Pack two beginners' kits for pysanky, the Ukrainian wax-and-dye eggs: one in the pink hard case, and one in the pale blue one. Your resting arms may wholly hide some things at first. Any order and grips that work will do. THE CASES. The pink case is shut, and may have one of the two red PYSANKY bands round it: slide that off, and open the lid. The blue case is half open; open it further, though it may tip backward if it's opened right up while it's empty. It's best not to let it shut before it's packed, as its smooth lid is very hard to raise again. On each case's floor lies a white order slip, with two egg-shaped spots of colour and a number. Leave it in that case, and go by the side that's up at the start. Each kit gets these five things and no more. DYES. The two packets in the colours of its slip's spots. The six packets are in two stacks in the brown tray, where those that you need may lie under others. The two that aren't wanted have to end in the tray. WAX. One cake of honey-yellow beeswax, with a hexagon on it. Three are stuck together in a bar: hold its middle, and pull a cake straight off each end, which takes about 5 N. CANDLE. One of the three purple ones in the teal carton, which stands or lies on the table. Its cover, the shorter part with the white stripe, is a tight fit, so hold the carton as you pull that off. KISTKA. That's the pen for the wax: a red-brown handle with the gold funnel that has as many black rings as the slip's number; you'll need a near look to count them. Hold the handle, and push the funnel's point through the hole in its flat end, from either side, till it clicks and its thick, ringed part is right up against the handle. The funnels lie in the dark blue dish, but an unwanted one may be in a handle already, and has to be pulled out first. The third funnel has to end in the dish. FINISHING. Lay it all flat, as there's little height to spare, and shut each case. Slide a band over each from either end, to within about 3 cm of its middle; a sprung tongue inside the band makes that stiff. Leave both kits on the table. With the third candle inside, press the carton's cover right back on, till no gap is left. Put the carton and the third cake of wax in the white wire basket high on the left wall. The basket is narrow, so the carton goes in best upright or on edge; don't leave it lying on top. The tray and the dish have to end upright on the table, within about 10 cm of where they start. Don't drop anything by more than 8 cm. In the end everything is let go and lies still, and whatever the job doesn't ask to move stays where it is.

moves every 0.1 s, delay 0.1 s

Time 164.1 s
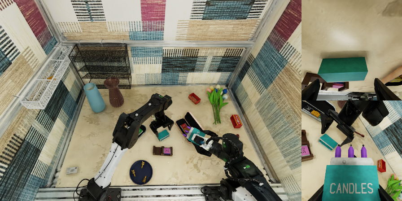C551 R556679335445544571545444569070 L517710353519593470588497547083

R470498492510472501500 L489460480512520486488
R471498492510472501500 L490464480513521485488
R471499491510472501500 L492468482513521484488
R472498490510472501500 L493471482513521484488
R472497490511472501500 L493471481513522484488
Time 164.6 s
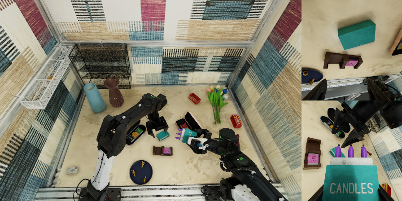C551 R546679335426538555524439575070 L511696343526593473595481527061

R473495490511472501500 L493470481514522484488
R473492491512472502500 L493470481514522483488
R474487491512472503500 L493470480514522483488
R474487491512472503500 L493470480513522483488
R474489489511471503500 L492471480513522484488
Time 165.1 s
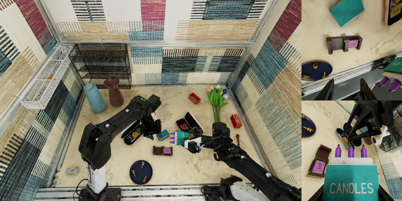C551 R537681334413536533502434575070 L506684333536590476593463500038

R474493486510471503500 L491471479513522484488
R475495485509471503500 L490472477513521484493
R476496485508472503500 L490472476512521485500
R483497485506479502500 L494480483509516488500
R486498485504481502500 L496482486508515489500
